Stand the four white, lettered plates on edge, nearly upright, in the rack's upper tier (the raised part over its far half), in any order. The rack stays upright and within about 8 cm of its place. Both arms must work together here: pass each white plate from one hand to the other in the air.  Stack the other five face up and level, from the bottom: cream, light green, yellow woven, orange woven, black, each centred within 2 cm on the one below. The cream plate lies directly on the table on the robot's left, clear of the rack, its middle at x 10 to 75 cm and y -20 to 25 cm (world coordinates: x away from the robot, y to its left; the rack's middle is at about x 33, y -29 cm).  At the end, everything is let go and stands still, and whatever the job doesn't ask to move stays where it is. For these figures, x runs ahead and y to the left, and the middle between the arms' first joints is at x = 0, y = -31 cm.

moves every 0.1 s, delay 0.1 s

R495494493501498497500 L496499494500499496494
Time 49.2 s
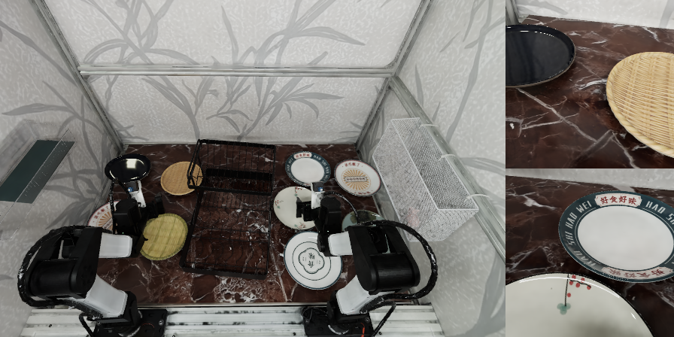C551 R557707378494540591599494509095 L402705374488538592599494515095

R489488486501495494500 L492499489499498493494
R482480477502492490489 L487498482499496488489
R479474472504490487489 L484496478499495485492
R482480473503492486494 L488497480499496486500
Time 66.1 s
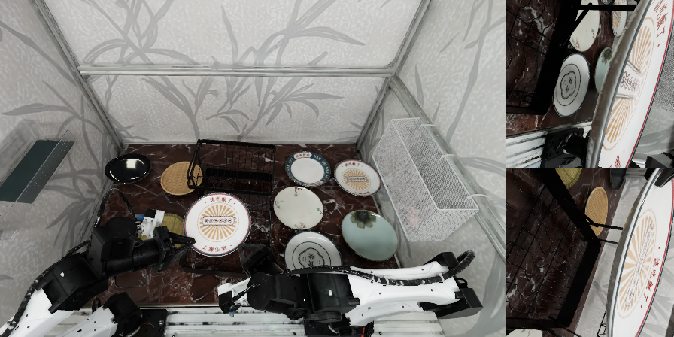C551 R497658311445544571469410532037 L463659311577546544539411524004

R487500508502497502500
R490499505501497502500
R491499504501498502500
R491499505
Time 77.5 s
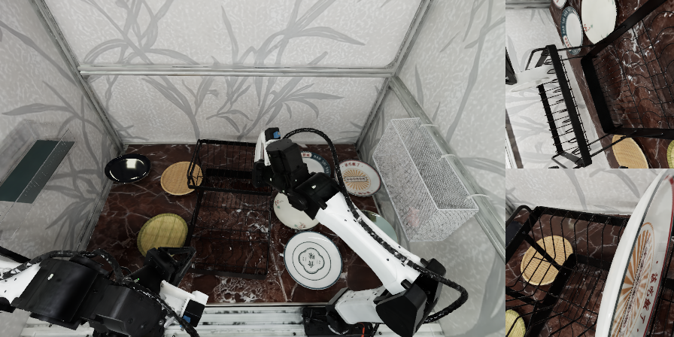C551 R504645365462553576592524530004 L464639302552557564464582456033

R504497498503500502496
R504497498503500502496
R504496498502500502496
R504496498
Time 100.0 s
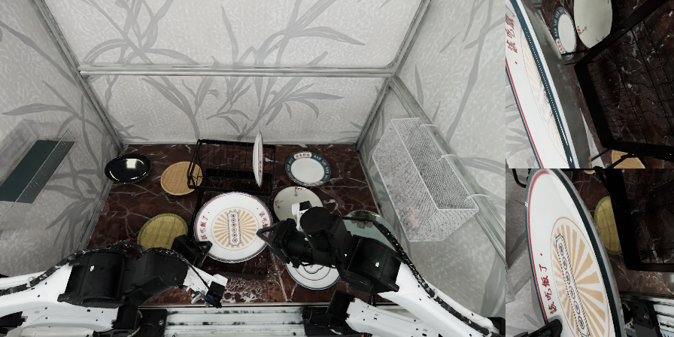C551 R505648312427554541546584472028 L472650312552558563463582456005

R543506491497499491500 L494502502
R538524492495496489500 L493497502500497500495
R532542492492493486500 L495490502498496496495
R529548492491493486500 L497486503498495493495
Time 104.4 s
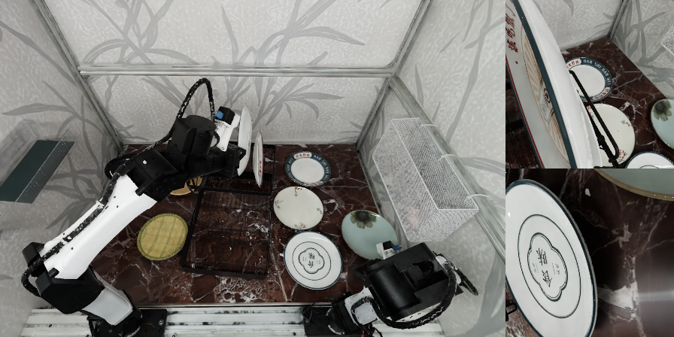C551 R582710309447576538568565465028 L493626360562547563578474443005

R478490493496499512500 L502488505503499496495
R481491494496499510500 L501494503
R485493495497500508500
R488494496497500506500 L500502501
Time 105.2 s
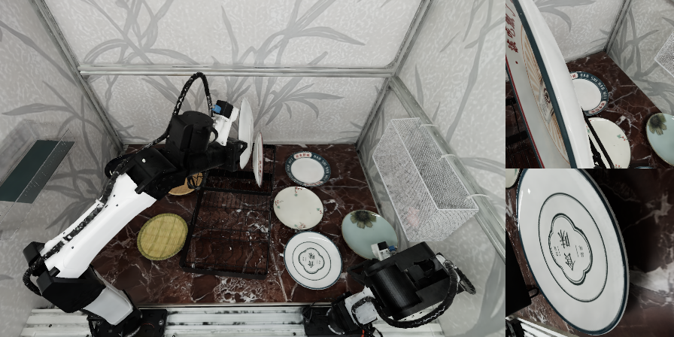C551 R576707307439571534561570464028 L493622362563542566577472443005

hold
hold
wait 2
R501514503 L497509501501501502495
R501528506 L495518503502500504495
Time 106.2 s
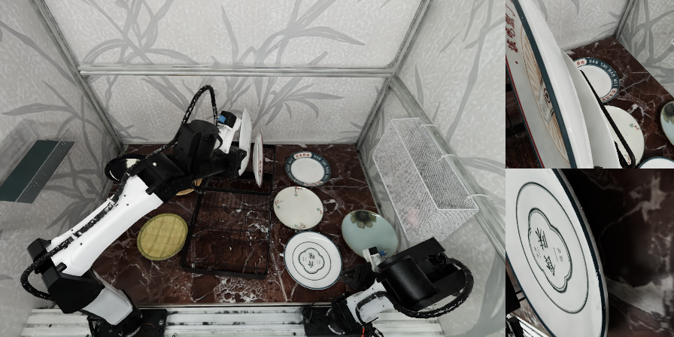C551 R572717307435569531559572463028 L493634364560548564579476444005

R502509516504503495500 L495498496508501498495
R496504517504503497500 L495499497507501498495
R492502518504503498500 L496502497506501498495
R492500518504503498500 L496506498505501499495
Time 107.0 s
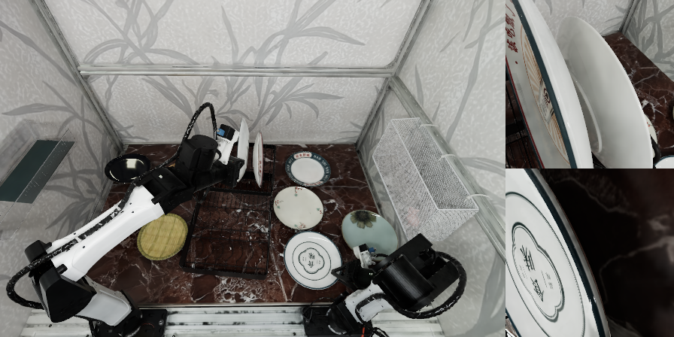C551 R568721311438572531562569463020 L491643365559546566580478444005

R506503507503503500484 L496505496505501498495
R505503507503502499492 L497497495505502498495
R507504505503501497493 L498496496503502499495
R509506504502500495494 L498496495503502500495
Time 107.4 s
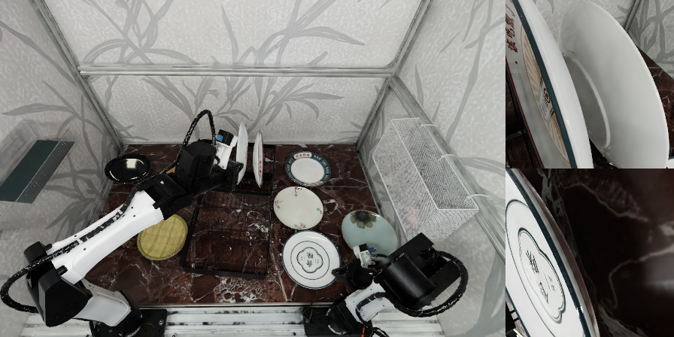C551 R567721312436569533558572462006 L490646365560544567580478444005

R509507504502500495494 L498497495503502500495
R510499504504500499494 L498496495503502500519
R510490503507500502494 L498496495502501500519
R510475503510500507494 L492493489501501500515
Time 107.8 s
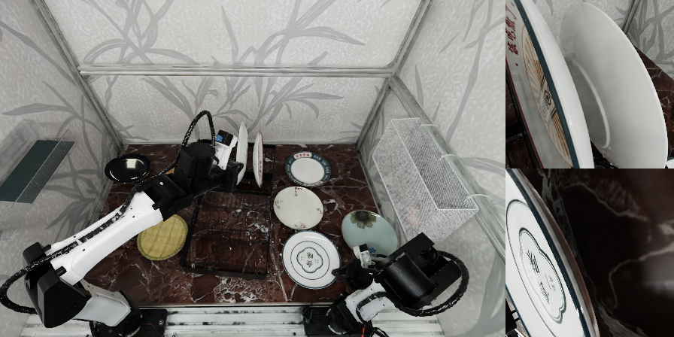C551 R567720311435568534557573462006 L490645365561542568579479442015

R508461503513499511495 L486501482497500502500
R497457501512499507495 L480506474496501505500
R480453498509501504496 L476508468495501507500
R470452498506503501496 L477513462496503514500
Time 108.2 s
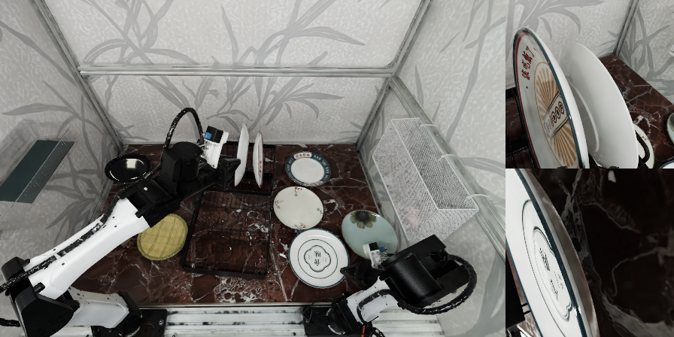C551 R573715312435566539558575470005 L486636360563533570577479440023

R469452499505505500496 L480517458498505520500
R474463501503505505496 L488526469496505520500
R476464503502506506496 L490532470498505524500
R477462505502507504496 L490535470500505527500
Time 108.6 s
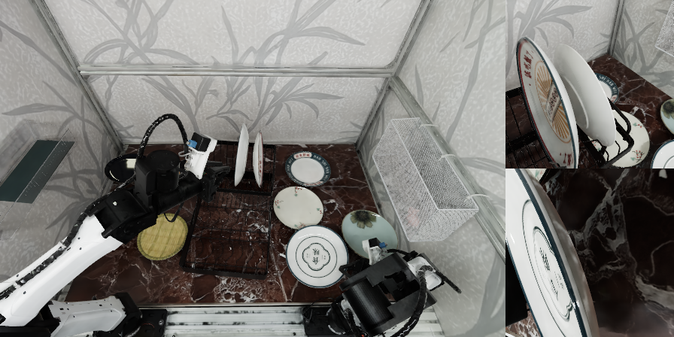C551 R569706310445572543568568473005 L480629349565532569575488435023

R480454509504509500496 L490534464502507529505
R484447512505510498496 L487531461504507530506
R486442516505510500496 L485530463505507531505
R484441517505509501496 L486533465506506532500
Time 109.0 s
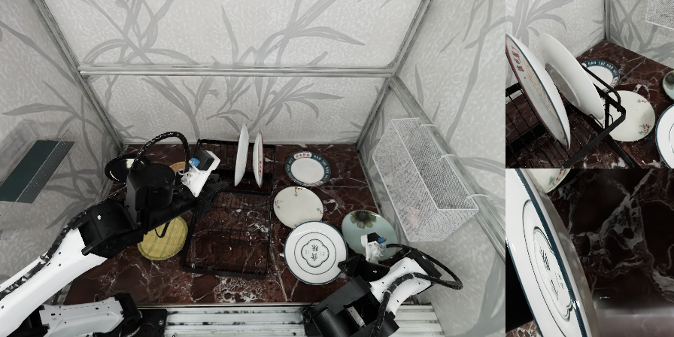C551 R566697311456577545575560472005 L479629338566537566569508428028

R485455514505508505496 L488534478502503527500
R480457512504507507496 L486532479503503527500
R476456512503505507496 L485531477505504528500
R468453510503500507496 L485529470507506530500
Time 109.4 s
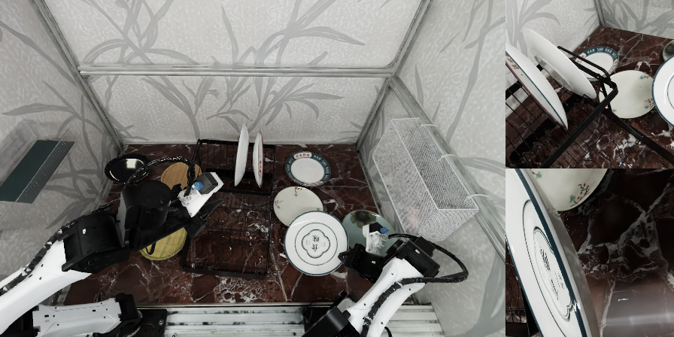C551 R563686314461579548577556470005 L477630329564542565559526424029

R464456506501499508496 L484526467508507530500
R460468499498498510496 L481525471510507530505
R458476495496496511496 L479524473511506531505
R459482493495496512496 L478522475512506530500
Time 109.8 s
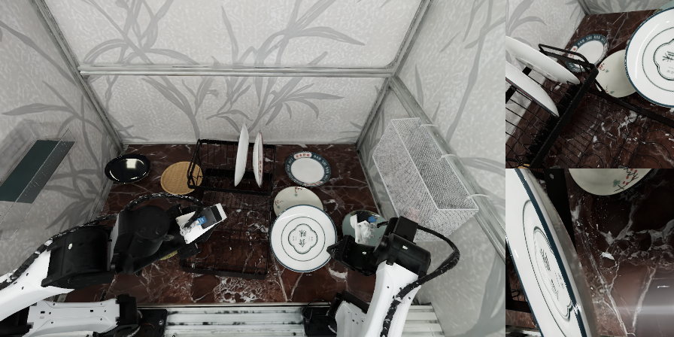C551 R552677313454578542577559476005 L475632318564547561542545422032

R462482494497496512496 L478520475513506530500
R463481498499496512496 L477520478514506530500
R462480501500496513496 L476520479515507530500
R460478505501495514496 L475521482516507529500
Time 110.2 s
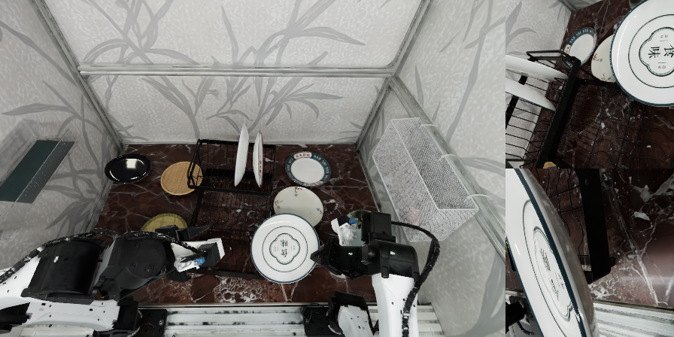C551 R539675307443577529575563479005 L473633308563551559522562424034

R459476509501496516496 L475521483517507529500
R456474514502496517496 L475522486518507528500
R454471518503496518496 L476523487519507527500
R454469520504497518496 L478526492519506526500
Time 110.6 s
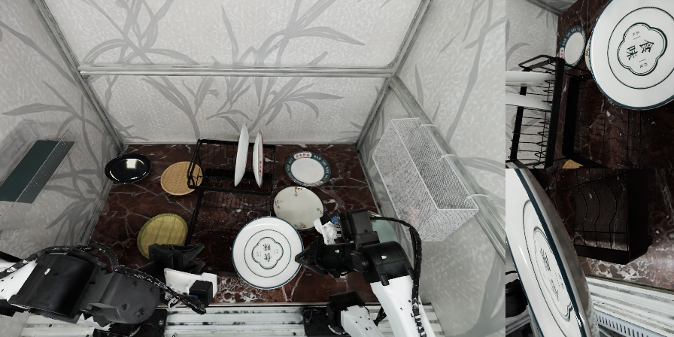C551 R528672305434572519570569483005 L470635299562554557499573432034

R458468521505498518496 L479528496519505524500
R463468520506498517496 L481529500518503522500
R473472517507499514496 L483522503515501518500
R475472514507498513496 L485520505514500516500
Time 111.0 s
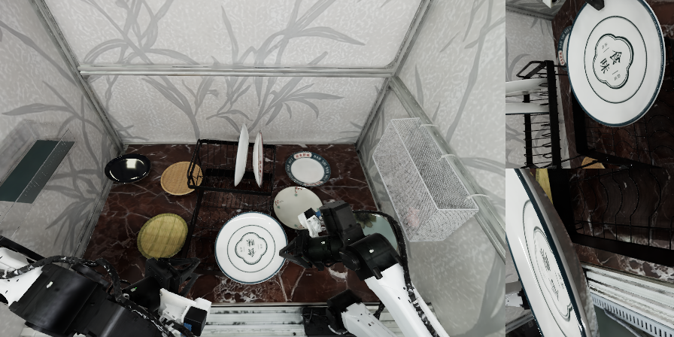C551 R518668308427566514564575483005 L467640295560555558483579442034

R476472511507497513496 L487520506513500514500
R477473510507497512496 L488523506513500514500
R478473510508497512496 L488520506513501514500
R480473509508497512496 L490517505512500512500
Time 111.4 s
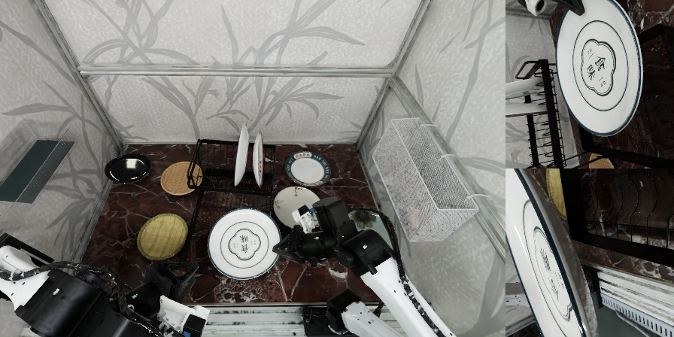C551 R514667310424564513561577482005 L466644294558555560477582447034

R480472508509497512496 L491515504511500511500
R481473508509496512496 L491515504511500511500
R480473507508496512496 L491515505511500511500
R483475507508497511496 L491512506510500510500
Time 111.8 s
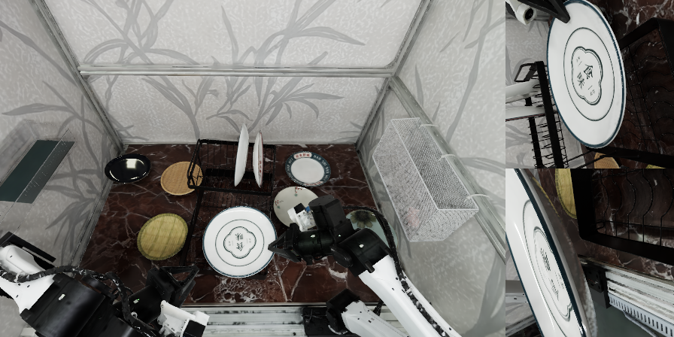C551 R511665311422561513559579483005 L465646294558555560472583451034

R486475505508497510496 L492509507509499509500
R488476505508497509496 L492507506509498508500
R490477504508497509496 L493507506508498507500
R490477504509497509496 L493507506508498508500
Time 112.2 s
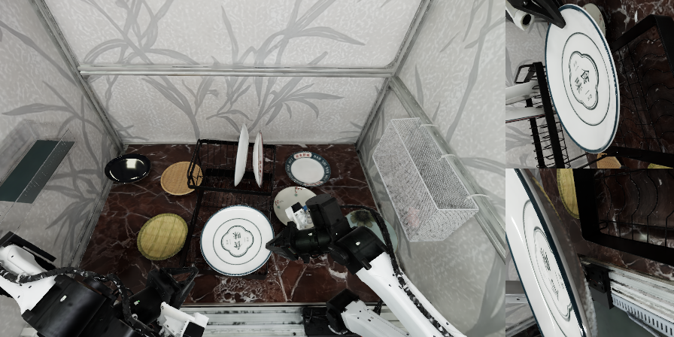C551 R510665311422561512559579482005 L465647294558555560470583453034

R490477504509497509496 L492507507508498508500
R490478504508497509496 L493507506507498507500
R492480503507497507496 L492506505506498506500
R494484502505498506496 L494505504504499505500
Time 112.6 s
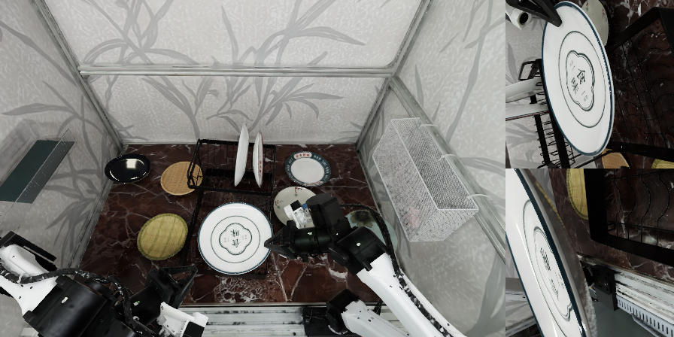C551 R508663312419558513556582486005 L464647295556553563469584456034

R496489502504499504496 L496503503502499503500
R498491501503499502496 L497501502
R499495501
R500497501
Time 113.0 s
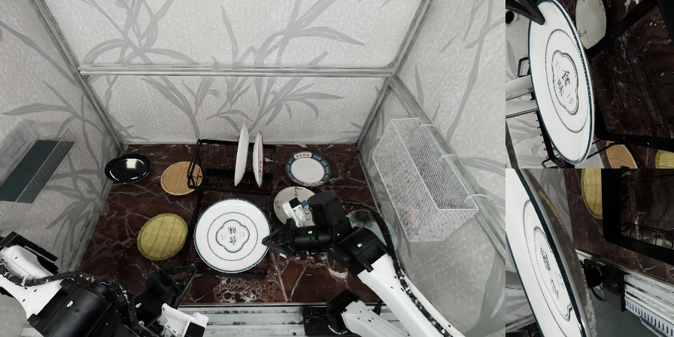C551 R507660312417554514553584489005 L463649295553554565466584459034

hold
hold
R501503500
R501503500
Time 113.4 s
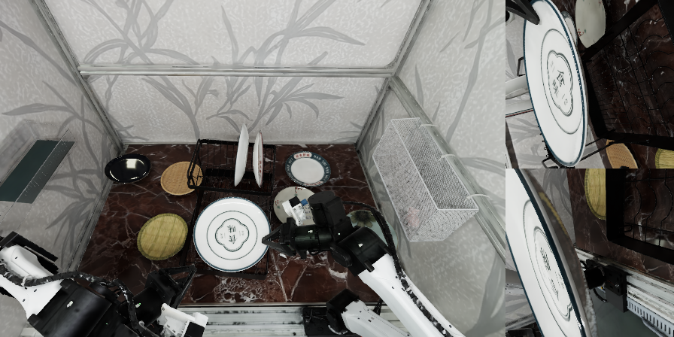C551 R507659313416553514552585490005 L463649295553554565465584459034

R501502500
R501502500
R501502499
hold
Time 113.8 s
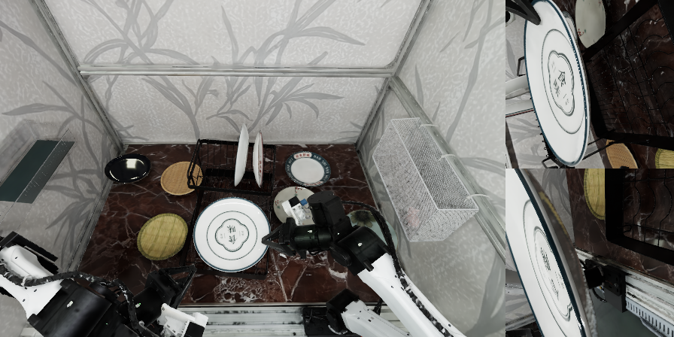C551 R507659313417553514552585490005 L463649295553554565465584459034

hold
hold
hold
hold
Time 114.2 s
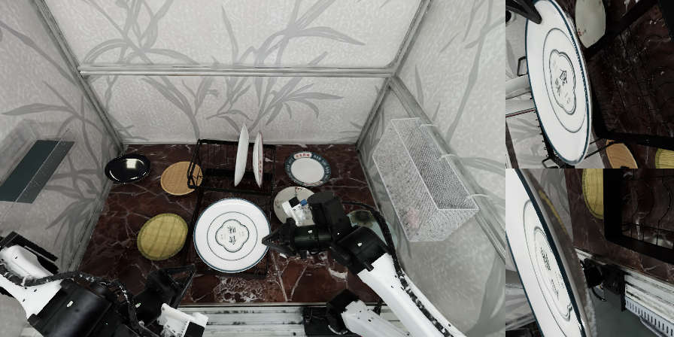C551 R507660312417554513553584490005 L463649295553554565465584459034

hold
L504504505501500501500
L508507511502500501500
L512514518504501503500
L517519521506502504500
L522520519505504504500
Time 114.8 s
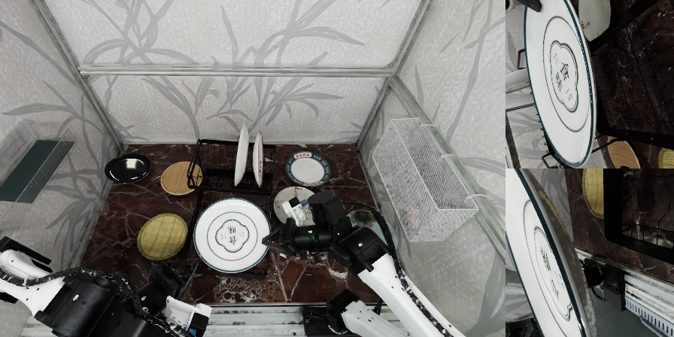C551 R507660312417554514553584490005 L464651300550552569467585460034

L526517517504506503500
L527513514502507501500
L526510511501507500500
L521505504500507499466
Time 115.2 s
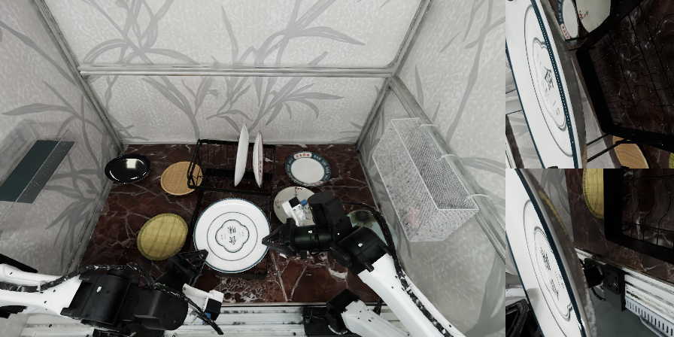C551 R507660312417554513553584490005 L468657308547551572464586463034

L516502499500507499466
L511502497499506500486
L510500498499503498495
L509499497498503497495
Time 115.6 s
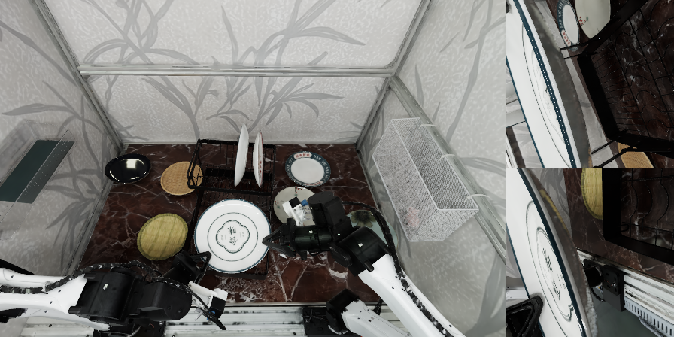C551 R507660312417554514553584490005 L470658309549551571461585465005

L509499497498503497495
L509499497498503497495
L509499497499502496495
R499500500499500501525 L508498497499502496495
